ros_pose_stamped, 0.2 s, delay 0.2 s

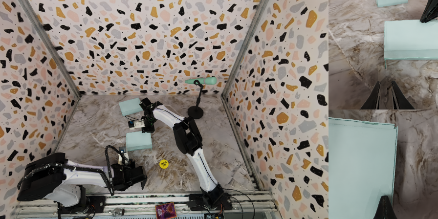R 378 38 56, -2 39 -92, 97 21 7, 0. L 197 120 60, 81 14 -56, 16 -99 -2, 16. Camera -142 -67 858, 66 -3 -75, -2 -100 1
right_pose: {position: {x: 0.3778, y: 0.0385, z: 0.0560}, orientation: {x: -0.609, y: -0.767, z: -0.150, w: 0.134}}
right_gripper: {position: 0.0000}
left_pose: {position: {x: 0.1969, y: 0.1200, z: 0.0599}, orientation: {x: -0.882, y: -0.064, z: -0.464, w: 0.046}}
left_gripper: {position: 0.0156}

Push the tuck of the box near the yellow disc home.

right_pose: {position: {x: 0.3720, y: 0.0357, z: 0.0531}, orientation: {x: -0.612, y: -0.766, z: -0.138, w: 0.141}}
left_pose: {position: {x: 0.1983, y: 0.1187, z: 0.0682}, orientation: {x: -0.874, y: -0.067, z: -0.480, w: 0.040}}
left_gripper: {position: 0.0160}
